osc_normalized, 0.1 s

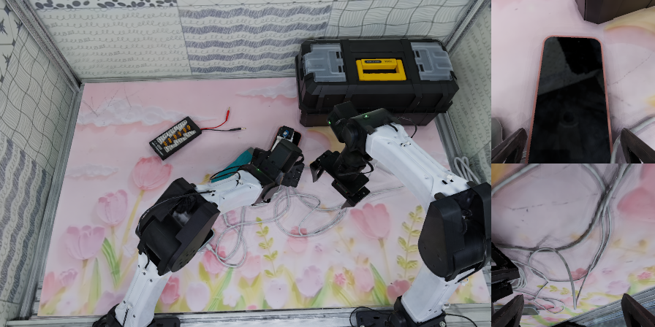R 302 -166 106, -16 19 -97, -78 -63 0, 87. L 430 -56 23, 64 -24 -73, -38 -92 -3, 87. Camera -18 42 921, 44 0 -90, -3 -100 -1

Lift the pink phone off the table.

[0.000, 0.000, 0.000, 0.000, 0.000, 0.000, -1.00, 0.000, 0.000, 0.000, 0.000, 0.000, 0.000, -1.00]
